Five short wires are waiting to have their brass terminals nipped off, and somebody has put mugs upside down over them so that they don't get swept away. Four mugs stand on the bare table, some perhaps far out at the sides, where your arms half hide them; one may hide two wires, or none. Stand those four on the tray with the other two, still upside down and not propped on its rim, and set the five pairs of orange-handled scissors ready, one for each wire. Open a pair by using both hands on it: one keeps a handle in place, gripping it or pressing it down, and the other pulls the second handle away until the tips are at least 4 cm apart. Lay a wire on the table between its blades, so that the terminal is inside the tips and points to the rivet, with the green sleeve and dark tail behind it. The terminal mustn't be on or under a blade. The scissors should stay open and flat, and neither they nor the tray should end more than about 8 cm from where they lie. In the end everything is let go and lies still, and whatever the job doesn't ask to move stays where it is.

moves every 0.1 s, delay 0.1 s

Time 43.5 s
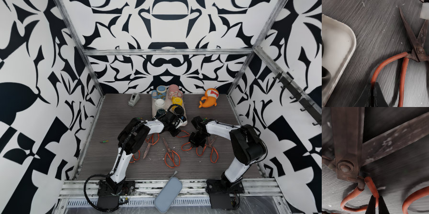C551 R558724346480598492585513448015 L537724370562577516542485410016

R496499497499498502514 L502492506503499499513
R488500489497496505500 L502486512506498500500
R488493489496496505500 L502475512506497500500
R489485489496496505500 L502465512506497500500
R489470489496497505500 L494453501508501501500
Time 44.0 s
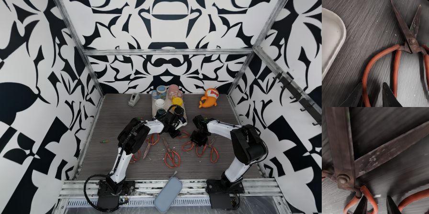C551 R560724347483598494584511447028 L536724367561578512540482410029

R489455490497497505500 L486442491511505501500
R479458484499482505500 L475444473518513501500
R470469475500468504500 L468454459524520500500
R464488467501453502500 L461471448523523502500
R463499467502445502500 L461481445521523504500
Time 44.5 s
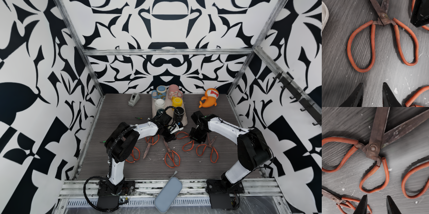C551 R553711345483598495594515468028 L522716348556582505525489404029

R464501471504443502500 L462482450521520503500
R463503474505442502500 L462481453521517503500
R463504475505445502500 L478482454522514502500
R463506476504448501500 L496483454522512501500
R467507479502457501500 L523485462520512499500
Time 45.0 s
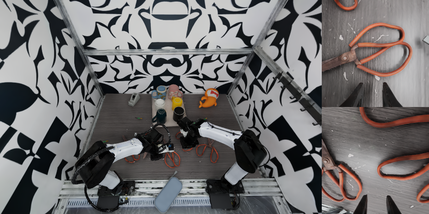C551 R539712335488599494592513536028 L506716319550587500498501400029

R470506481501465502500 L541487473517510497500
R477505485499477502500 L543487490513506495500
R483504487497485502500 L541484501511503493500
R488503491497491502500 L535478513510499490500
R491503492496494502500 L531475519510497489500
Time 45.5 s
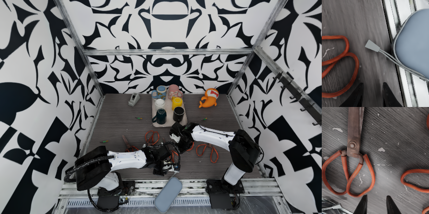C551 R533713331491599495579511561028 L512719304543590496479505402029

R492503492496496502500 L527476519510496489500
R492502492496496502500 L525477518509496489500
R492503492496496502500 L524477518509496489500
R492503492496497502500 L524477518509496489500
R494502493496497502500 L522479516508496489500
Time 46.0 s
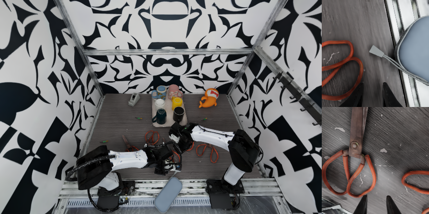C551 R532713331491599494577510562028 L515717306544590499480509402029

R495501495496498502500 L517483512506497491500
R496499497497499502500 L511488508504498494500
R498499498 L506491504502499496500
R500500498 L503495501
R502500498
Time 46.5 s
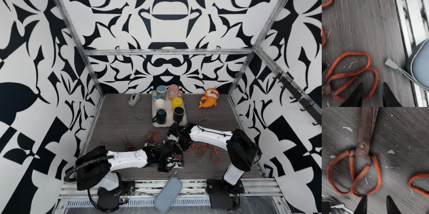C551 R530713330489599491576514564028 L519713309551586505484516402029

R502501499
R502501499 L499502499
R502501499 L498502499
R502501499 L498502499
R502501500 L499502499
R502501500 L498502499
L499502499
L499502499
L499502499
R501506500 L498507499
R501511500 L498512500
R500521501 L498523500
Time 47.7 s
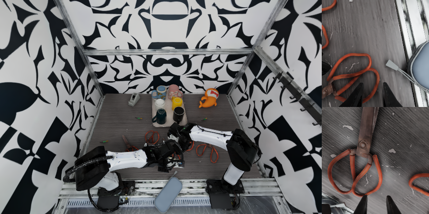C551 R530714329489599491576514563028 L520713309552585506484516403029

R500530502 L497533500500502501500
R499527502 L498531499
R497521503 L501522500
R495511504503501502500 L504511502
R496508505503501502500 L504508502
